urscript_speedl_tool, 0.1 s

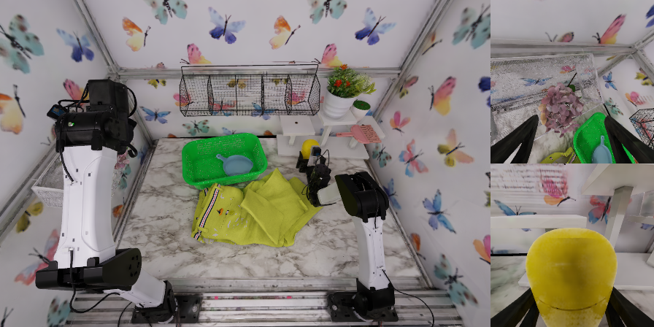R 299 713 637, 4 1 100, 100 -1 -4, 73. L -374 384 392, -65 59 48, 35 -33 88, 95. Camera 798, 0 77 63, 100 0 0

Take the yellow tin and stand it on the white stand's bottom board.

speedl(in_tool([0.000, 0.000, 0.000, 0.00, 0.00, 0.00]), a=5) # right
rq_move(170) # right
speedl(in_tool([0.003, 0.004, -0.001, 0.01, 0.02, -0.02]), a=5) # left
rq_move(0) # left
